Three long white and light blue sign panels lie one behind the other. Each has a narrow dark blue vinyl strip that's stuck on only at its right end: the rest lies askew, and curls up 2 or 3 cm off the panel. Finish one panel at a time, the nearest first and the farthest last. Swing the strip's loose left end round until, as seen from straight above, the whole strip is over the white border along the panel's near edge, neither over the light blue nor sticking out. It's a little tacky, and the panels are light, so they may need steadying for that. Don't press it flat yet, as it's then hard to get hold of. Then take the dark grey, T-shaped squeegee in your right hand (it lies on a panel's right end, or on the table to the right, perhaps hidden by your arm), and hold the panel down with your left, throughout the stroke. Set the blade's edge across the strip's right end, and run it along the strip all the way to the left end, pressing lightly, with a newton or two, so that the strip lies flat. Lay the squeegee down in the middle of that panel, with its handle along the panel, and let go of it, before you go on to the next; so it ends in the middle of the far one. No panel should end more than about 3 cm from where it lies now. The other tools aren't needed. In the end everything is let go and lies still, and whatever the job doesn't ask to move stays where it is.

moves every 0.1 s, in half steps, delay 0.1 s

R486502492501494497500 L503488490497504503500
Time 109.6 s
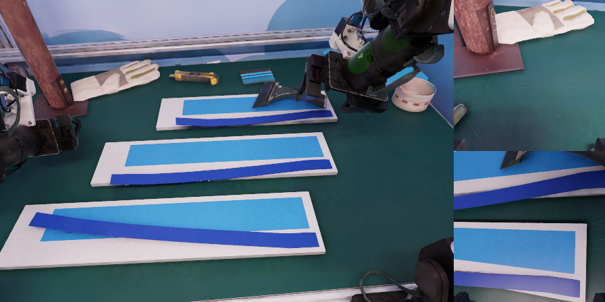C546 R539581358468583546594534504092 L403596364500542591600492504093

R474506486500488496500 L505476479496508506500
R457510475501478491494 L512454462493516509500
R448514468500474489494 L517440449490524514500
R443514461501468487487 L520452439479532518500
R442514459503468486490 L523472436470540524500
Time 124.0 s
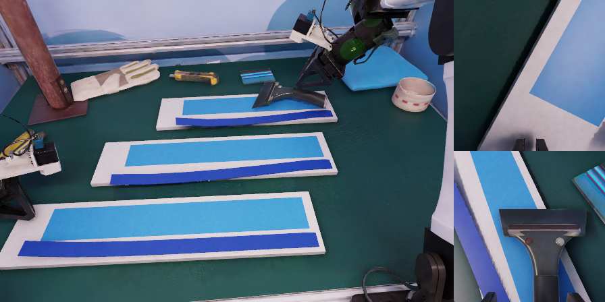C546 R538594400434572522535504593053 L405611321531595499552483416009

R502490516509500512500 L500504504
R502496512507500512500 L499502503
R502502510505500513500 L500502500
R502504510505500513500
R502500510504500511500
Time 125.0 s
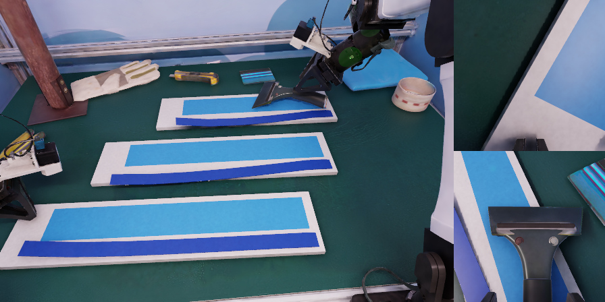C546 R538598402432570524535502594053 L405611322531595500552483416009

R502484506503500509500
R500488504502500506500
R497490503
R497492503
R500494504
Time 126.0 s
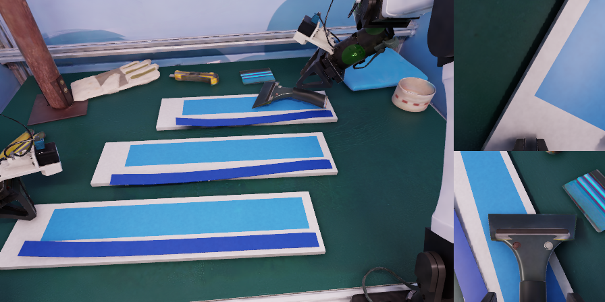C546 R538595403429566525535502594053 L405611322531595500552483416009

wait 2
R500516500 L493506498500500504500
R501528502 L488510496496500508500
R501550502 L483514495496500512500
R502570499 L478518493495502515500
R502572493498500501495 L478518493495500515500
R502566493500500500495 L478518493497500514500
R500540496 L478516493496500512500
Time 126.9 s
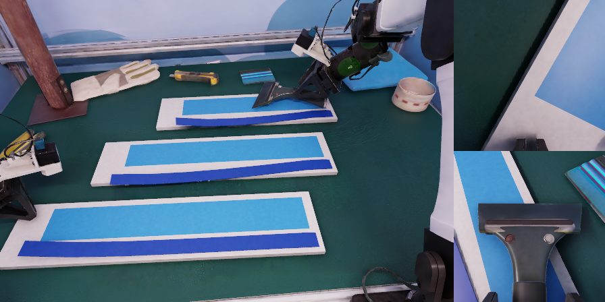C546 R539604403429566525535503593050 L405611322531595501552483416009

R499520498 L479516495496500512500
R499508498 L479516495496502512500
R500508494 L481516494496502512500
R498510490498500501494 L481518494496500512500
R498510490496500500494 L479516495496500512500
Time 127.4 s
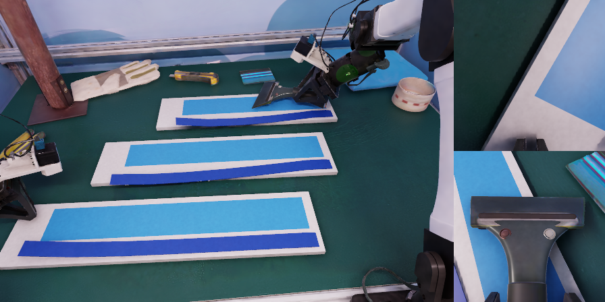C546 R539607404430566526535501593047 L405611322531595501552484416009

R498508490496500500487 L479516495496500512500
R500502496498500501487 L481516494496502512500
R501502497500500500487 L481516494496502512500
R499500498500500500487 L481518494496500512500
R499500498500500500487 L479516495496500512500
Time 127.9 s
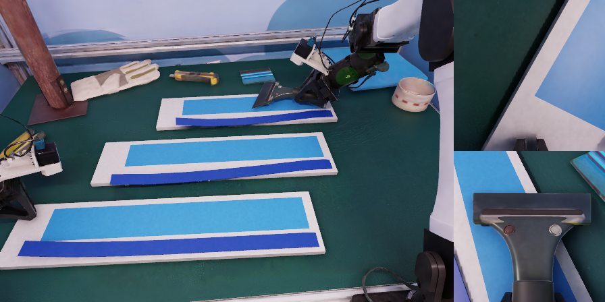C546 R538608403429566525535502593029 L405611322531595501552484416009

R499500498500500500494 L479516495496502512500
R499500498500500500494 L479516495496502512500
R501484502502500499494 L481518494496500512500
R500468506504500499504 L479516495496500512500
R502440510508500499500 L481516494496500512500
R502412516512500498500 L481516494496502512500
R502386512508500499500 L481518494496502512500
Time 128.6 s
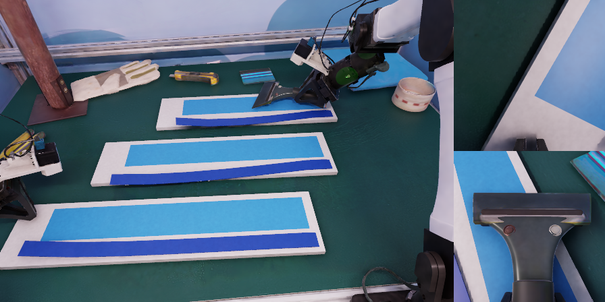C546 R538608402429567524535504593029 L405611322531595501552484416009

R502360510508500499500 L479516495496500512500
R502350495510500498500 L479516495496500512500
R501356474508498497500 L481516494496502512500
R503390445504496494500 L481518494496502512500
R508420429505492492500 L479516495496500512500
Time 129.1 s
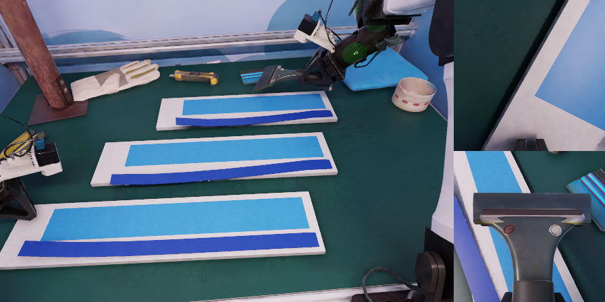C546 R538593400430567523535505594029 L405611322531595501552484416009

R509448416507492489500 L479516495496500512500
R514464410506490487500 L481516494496502512500
R516468415510490486500 L481516494496502512500
R519464423512490485500 L479518495496500512500
R519464423512490487500 L479516495496500512500
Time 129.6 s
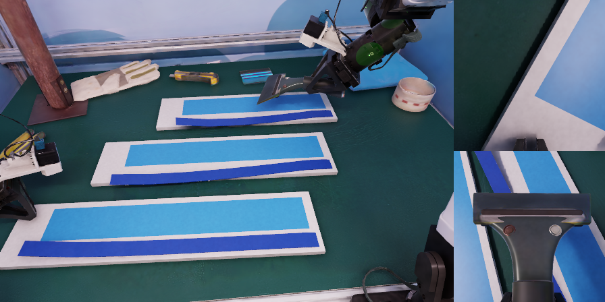C546 R539589382432571517530506595029 L405611322531595501552484416009

R516466422512490487500 L479516495496502512500
R515470420512490487500 L481516494496502512500
R515474418510490486500 L481516494496500512500
R517474419510490486500 L479516495496500512500
R517476419510490486500 L479516495496500512500
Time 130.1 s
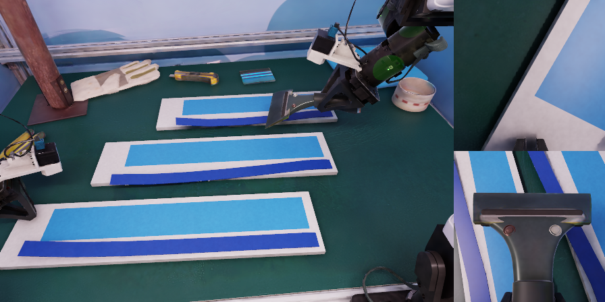C546 R540587365436575514524503597029 L405611322531595501552484416009

R517478417508490486500 L481516494496502512500
R516480415508490486500 L481516494496502512500
R515482413505490485500 L479516495496500512500
R514484412505490485500 L479516495496500512500
R514486412503490486500 L481516494496502512500
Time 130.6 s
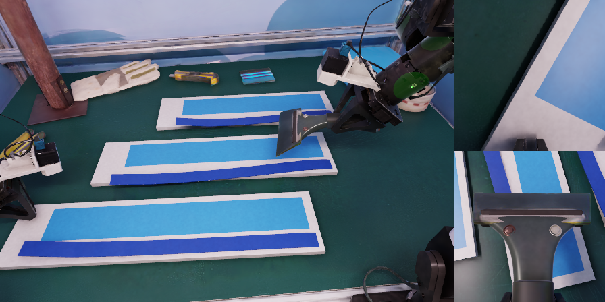C546 R542586347440579512519499598029 L405611322531595501552484416009

R516488409501490487500 L481516494496502512500
R516490409501490487500 L479518495496500512500
R515490407501490487500 L479516495496500512500
R514492403500490487500 L479516495496502512500
R514492403500490487500 L481516494496502512500
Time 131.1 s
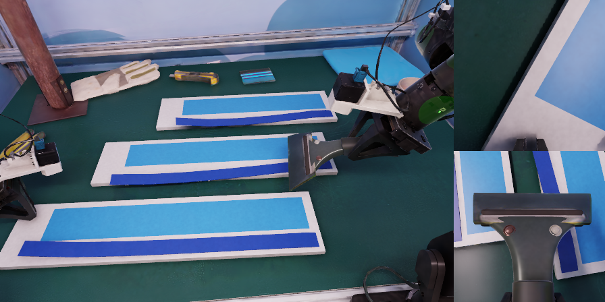C546 R544586330446583511513496599029 L405611322531595501552484416009

R514494403497490486500 L481516494496500512500
R511494409495490487500 L479516495496500512500
R509494426496490489500 L479518495496500512500
R510504439494490489500 L481518494496502512500
R511512449494490489500 L481518494496502512500
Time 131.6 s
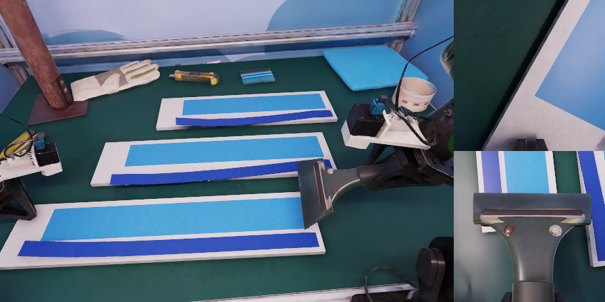C546 R545586314451587509507494600029 L405611322531595501552484416009

R511518453494490489500 L479516495496502512500
R511514460496490489500 L479516495496500512500
R510512475498490490500 L481516494496500512500
R510510486497492491500 L481516494496500512500
R508512493497494492500 L479516495496502512500
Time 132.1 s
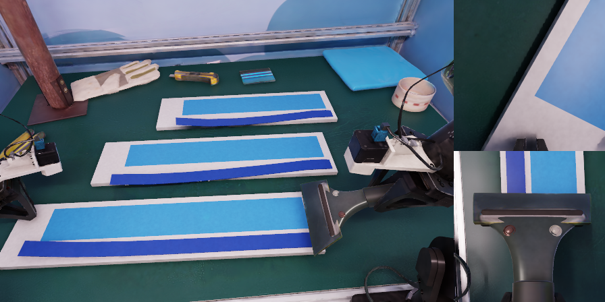C546 R546590309454589505502496600029 L405611322531595501552484416009

R508512499499494492500 L479516495496502512500
R509514501499494492500 L481516494496500512500
R508510504501494491500 L481516494496500512500
R505504502500494494500 L481518494496500512500
R504500500500496496500 L481516494496502512500
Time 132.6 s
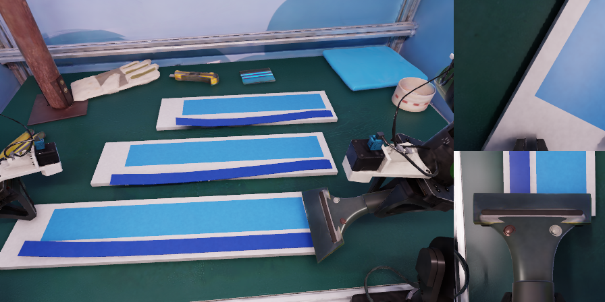C546 R547593309457590502500498600029 L405611322531595501552484416009

R504496499 L479516495496502512500
R503496497 L479516495496500512500
R503496497 L481516494496500512500
R503496497 L481518494496502512500
R503494497 L481518494496502512500
R501494497 L479516495496500512500
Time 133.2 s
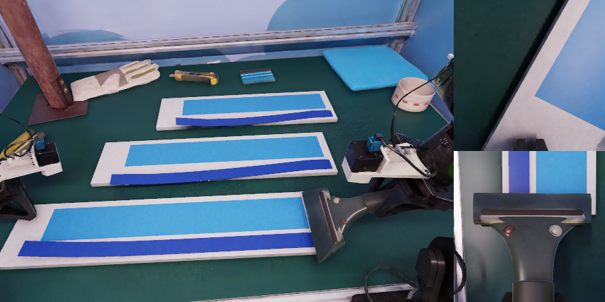C546 R548594309458591502499497600029 L405611322531595501552484416009

R501494497 L481516494496500512500
R499494498 L479516495496502512500
R500494500 L479516495496502512500
R501494502 L480518492496502512500
R501494502 L479516495494500513500
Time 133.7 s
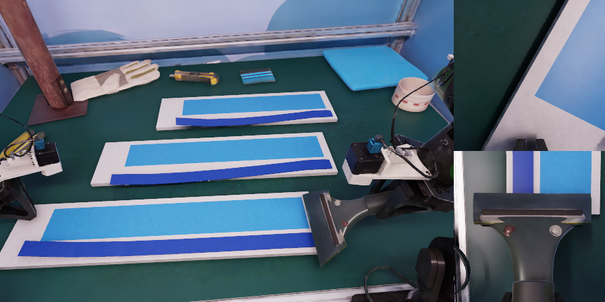C546 R548593309458591501499498600029 L405611322531595501552484416009

R501496502 L479516495496500512500
L479516495496500512500
L481516494496502512500
L481516494496502512500
R499516503 L479516495496500512500
R496532501501500497500 L479516495496502512500
R498538501500502489500 L481516494496502512500
R501542497499502481500 L481516494496500512500
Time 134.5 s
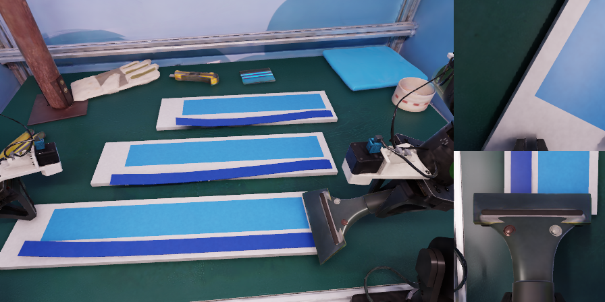C546 R547595308459591501497497600029 L405611322531595501552484416009

R507530502500506477500 L481516494494500513500
R510524505499508475500 L479516495496502512500
R512520504499510479500 L479516495496502512500
R512518504498510484500 L481518494496500512500
R504518505500510487500 L481518494496500512500
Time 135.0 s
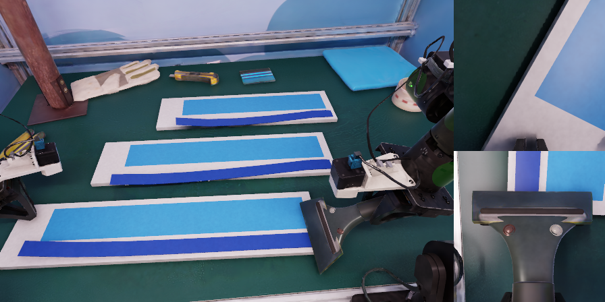C546 R546597308468595501495497600029 L405611322531595501552484416009

R493518505500508489500 L479516495496502512500
R474518503499508492500 L481518494496502512500
R461520504497510492500 L481516494496502512500
R446524503495512493500 L480516492494500513500
R436528504491514493500 L479516495496500512500
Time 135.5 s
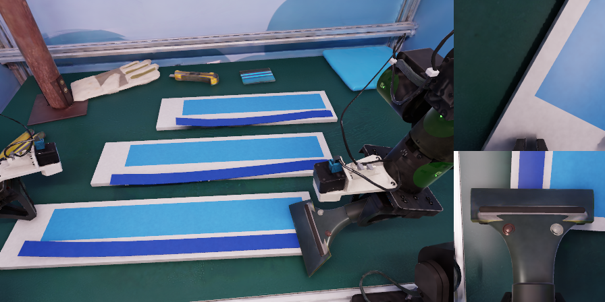C546 R540597307471596500492498600029 L405611322531595501552484416009

R428522512496518495500 L479516495496500512500
R422514520501520497500 L479516495496502512500
R422510524506520498500 L481518494496502512500
R422510524506520500500 L481516494496502512500
R419510523506520500500 L481516494496500512500
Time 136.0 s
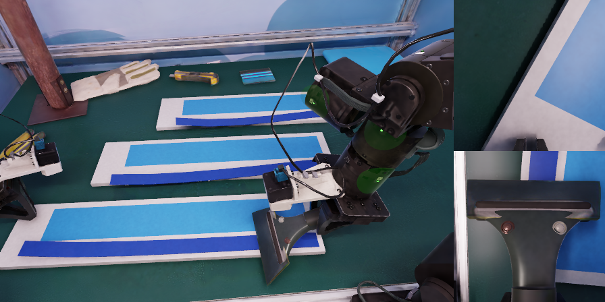C546 R525600306473596495490502599029 L405611322531595501552484416009

R417510522507518502500 L481516494496500512500
R414508521507518502500 L479516495496502512500
R412510522507516502500 L479516495496502512500
R410510522508516504500 L479516495496502512500
R409510520508514504500 L481516494496500512500
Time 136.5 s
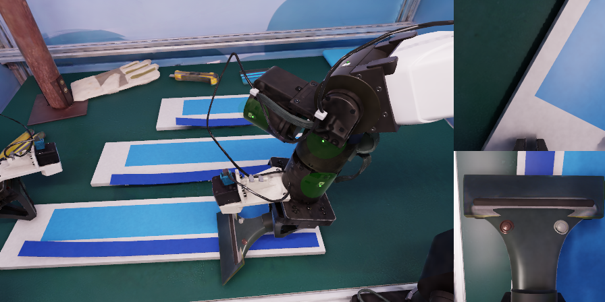C546 R507601306475597496493502600029 L405611322531595501552484416009

R411510518508514504500 L479516495494500513500
R410510516508512504500 L480516492494500513500
R406510515506512504500 L479516495496502512500
R404512516506512504500 L479516495496502512500
R410512516506512504500 L479516495496500512500
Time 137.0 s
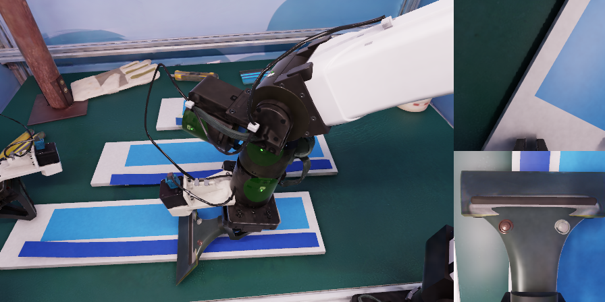C546 R491602306475597497494502600029 L405611322531595501552484416009

R411514513506510504500 L481518494494500513500
R410514512506510504500 L481516494496500512500
R414514510505508502500 L479516495496502512500
R412516509505508502500 L479516495496500512500
R410518510505508502500 L479516495496502512500
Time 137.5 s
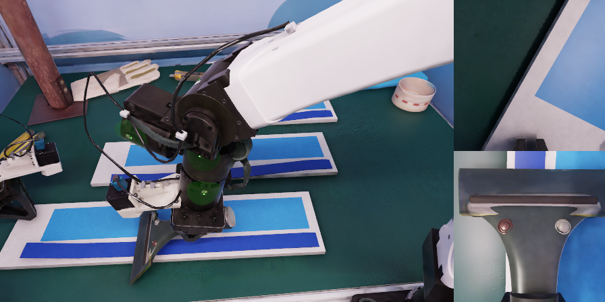C546 R474603306474596497495501600029 L405611322531595501552484416009

R418518509505508502500 L481516494496502512500
R417520507504508500500 L481516494496500512500
R415522508504508499500 L479516495494500513500
R420520508506508498500 L479516495496502512500
R423522505506508498500 L481516494496502512500
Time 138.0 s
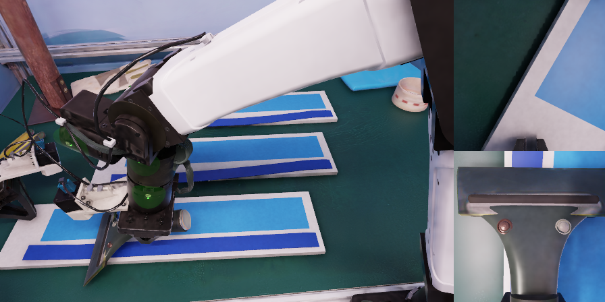C546 R458603306472596498495501600029 L405611322531595501552484416009

R429522505504508499500 L481516494496502512500
R425524504504506499500 L479516495496500512500
R423528505503506497500 L479518495494500513500
R423532505503506497500 L481518494496502512500
R424532502505506496500 L481516494496502512500
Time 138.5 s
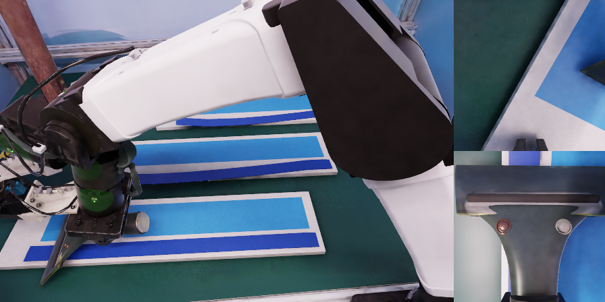C546 R442604306471596498496501600029 L405611322531595501552484416009

R443530502504506494500 L480516492496502512500
R458528503504506494500 L480516492496500512500
R482506504504506499500 L479518495496500512500
R494482507505508502500 L481518494496502512500
R503472508503506501500 L480516492496502512500
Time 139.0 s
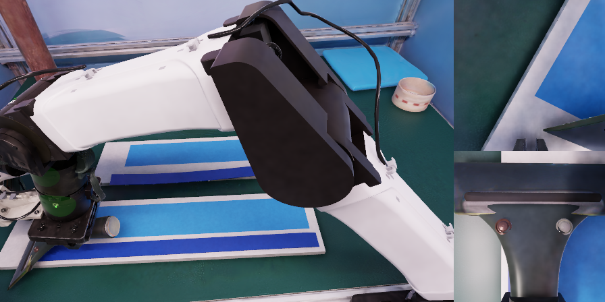C546 R431605305472596498496500600029 L405611322531595501552484416009

R507460508502506499500 L479516495496502512500
R521444511500506500500 L479516495494500513500
R531432514498506501500 L479516495496500512500
R545438518499506509500 L479516495496500512500
R556444524499504520500 L480516492496502512500
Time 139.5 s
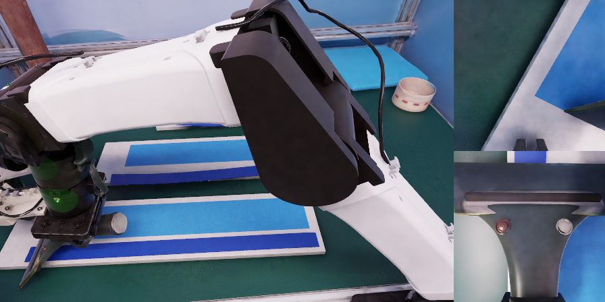C546 R437602305479598497496502600029 L405611322531595501552484416009

R563460528499504526500 L481516494496502512500
R554470531502502533500 L481516494496502512500
R537478531504500539500 L481518494496500512500
R532480529504498541500 L479516495496500512500
R529478528504498541500 L481516494496502512500
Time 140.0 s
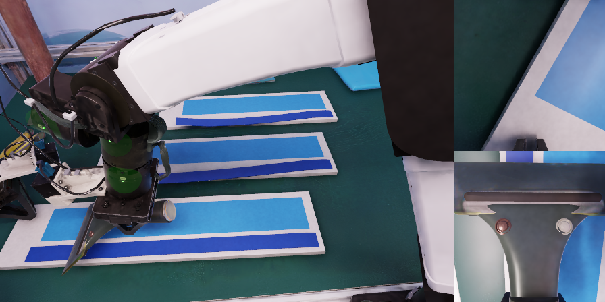C546 R456599308474597495499505600029 L405611322531595501552484416009

R524478530504498541500 L481518494496502512500
R507476525505498537500 L480518492494500513500
R495488521505498532500 L479516495496500512500
R489496517507496530500 L479516495496500512500
R494504513505498526500 L479516495496502512500
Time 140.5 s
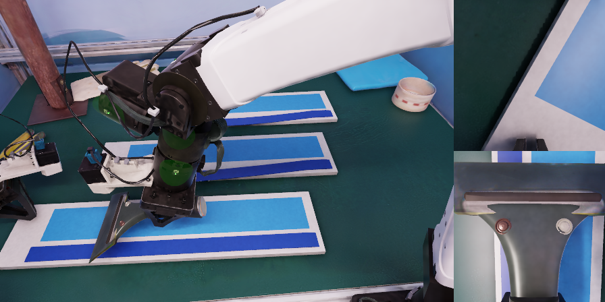C546 R466599310464593494499506600029 L405611322531595501552484416009

R497502514506498523500 L479516495496502512500
R489492517506500523500 L481516494496500512500
R482488515506500523500 L480518492494500513500
R480490516506500521500 L480516492494502513500
R481494513505500519500 L479516495496500512500
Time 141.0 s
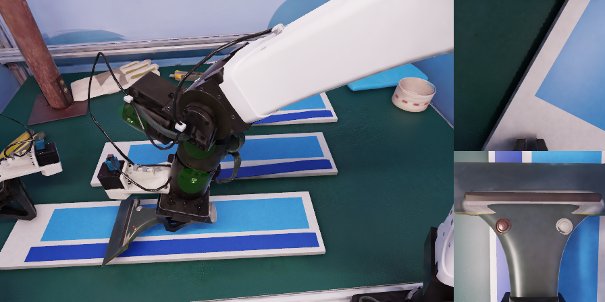C546 R470603311460592494499506600029 L405611322531595501552484416009

R483498513504500518500 L479516495496500512500
R485500512506500515500 L479516495496502512500
R483496513506500515500 L481516494496502512500
R483492513506500515500 L481516494496502512500
R481490513506500515500 L480518492494500513500
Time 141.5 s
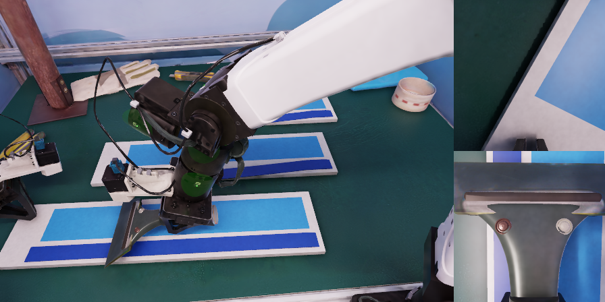C546 R470604311460591494498506600029 L405611322531595501552484416009

R483490513506500515500 L480518492494500513500
R483490513504500516500 L480516492496502512500
R483490513503500514500 L479516495496502512500
R484488510505500513500 L481516494496502512500
R483486506504500511500 L481516494494500513500
